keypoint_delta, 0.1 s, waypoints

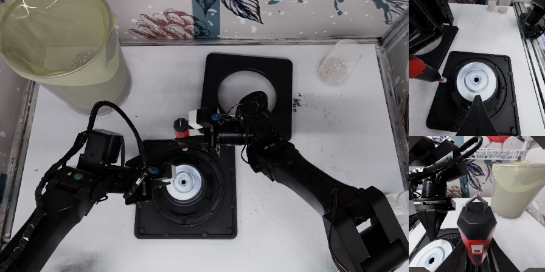R -62 663 224, -99 16 5, 5 0 100, 32. L -105 715 114, 73 68 5, 9 -3 -100, 0. Camera 848, -1 95 31, 100 1 0

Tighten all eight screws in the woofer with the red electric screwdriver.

R500511498502502531499503468 L500500500500500500500500500
